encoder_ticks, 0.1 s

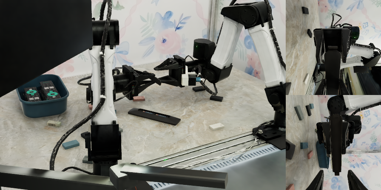R joints 19 117 41 77 -68 -88, 322 -33 128, 5 100 -1, 3 1 100, 38. L joints -22 115 40 73 71 -88, 294 12 130, -6 -100 0, 1 0 100, 16. Camera -829 658 639, 80 -44 -40, -48 -88 1
2260,3380,2512,2919,1270,1048,38,1799,3360,2507,2876,2855,1045,16

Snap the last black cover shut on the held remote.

2260,3351,2414,3016,1333,1177,39,1799,3360,2507,2876,2855,1045,10
